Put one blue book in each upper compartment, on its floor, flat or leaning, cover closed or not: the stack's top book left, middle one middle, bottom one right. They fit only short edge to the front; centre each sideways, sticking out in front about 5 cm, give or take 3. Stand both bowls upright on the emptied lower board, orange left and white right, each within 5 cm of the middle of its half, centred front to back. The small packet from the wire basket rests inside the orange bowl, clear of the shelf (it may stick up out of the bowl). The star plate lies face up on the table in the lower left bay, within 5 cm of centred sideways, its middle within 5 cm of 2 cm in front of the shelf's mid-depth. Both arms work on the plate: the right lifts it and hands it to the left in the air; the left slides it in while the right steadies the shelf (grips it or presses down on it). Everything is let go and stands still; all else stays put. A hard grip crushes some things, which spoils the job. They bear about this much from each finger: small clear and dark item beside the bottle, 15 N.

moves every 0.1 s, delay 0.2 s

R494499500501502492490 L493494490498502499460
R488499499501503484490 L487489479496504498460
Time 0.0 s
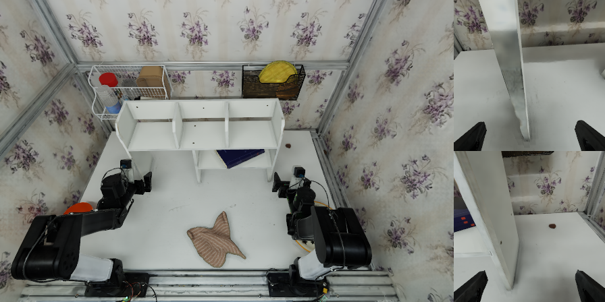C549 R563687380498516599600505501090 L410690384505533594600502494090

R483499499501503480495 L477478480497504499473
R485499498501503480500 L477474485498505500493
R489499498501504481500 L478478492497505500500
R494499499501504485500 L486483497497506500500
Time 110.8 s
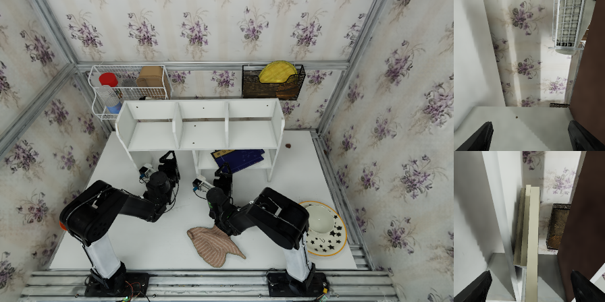C549 R501680380517503598497400503080 L447679398503503600502400503075

L494494514506497497500
L495494511505497498500
L495495513505497499500
L495497511504497499500
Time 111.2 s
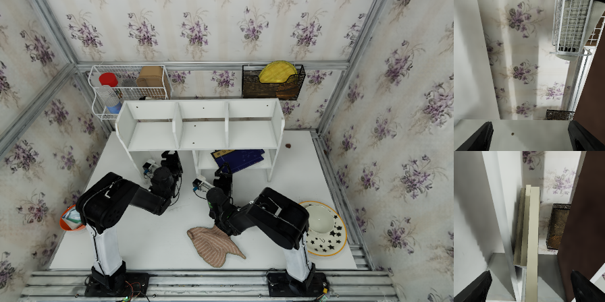C549 R501680380517503598497400503080 L447679405500499600498400499075

L494499509503497500500
L494499508502497500500
L494498508502497500500
L494499508502497500500
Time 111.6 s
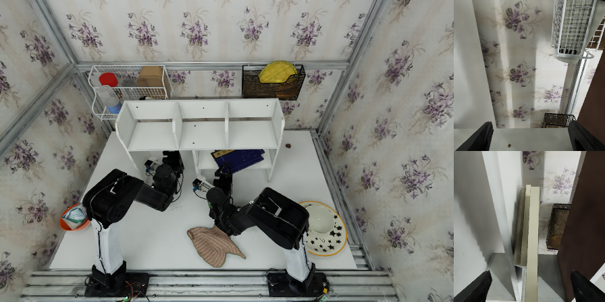C549 R501680380517503598497400503080 L447680409499496600497400496075

L494500506502498501500
L494500503
L494499500
L496497499
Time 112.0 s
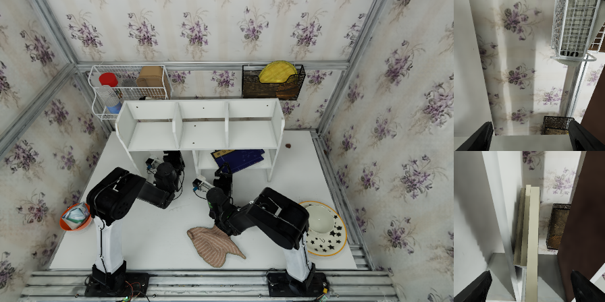C549 R501680380517503598497400503080 L447680412498495600496400495075

L496497499
L496497499
L496498499
L497499499
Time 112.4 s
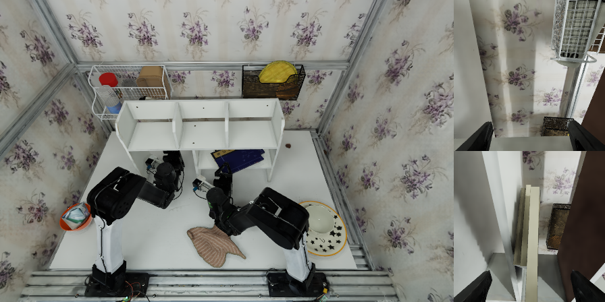C549 R501680380517503598497400503080 L447680412497494600496400494075

hold
hold
L499502499
L499502499
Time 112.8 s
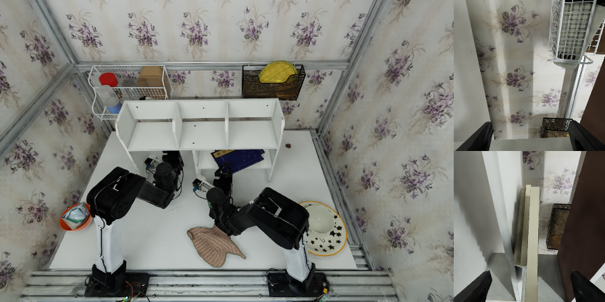C549 R501680380517503598497400503080 L446679412497493600497400493075

L499502499
L499502499
hold
hold
hold
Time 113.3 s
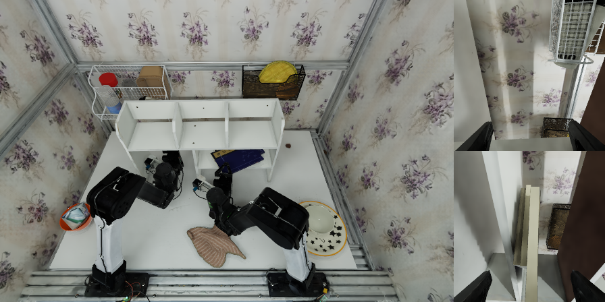C549 R501680380517503598497400503080 L446679412497493600497400493075

hold
L500500500500500500460
L500500500500500500460
L500500500500500499460
L500500500500500500463
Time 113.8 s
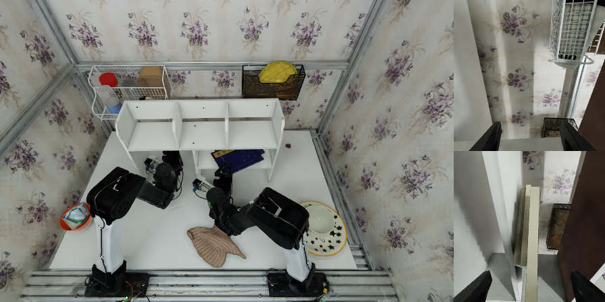C549 R501680380517503598497400503080 L446679412497494600497400493047

L500500500500500500472
L500500500500500499495
hold
hold
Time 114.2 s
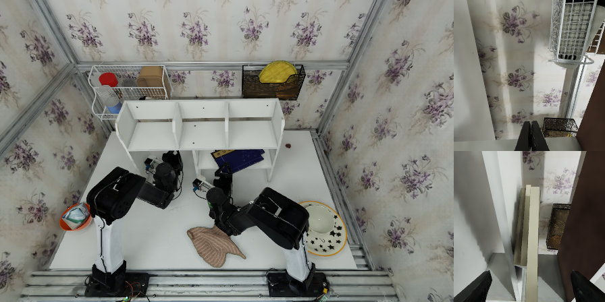C549 R501680380517503598497400503080 L446679412497494600497400493000

hold
L500496512504499499500
L500492525508498498500
L499489536511497498500
L499487539512497499500
L499484535513497500500
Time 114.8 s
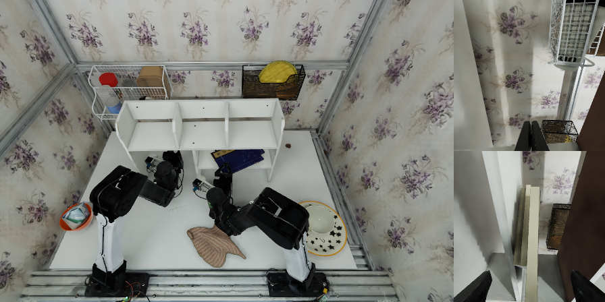C549 R501680380517503598497400503080 L445679416495490599496401490000

L500482532515497501500
L501482529515497501500
L501483527514497502500
L500483525513497502500
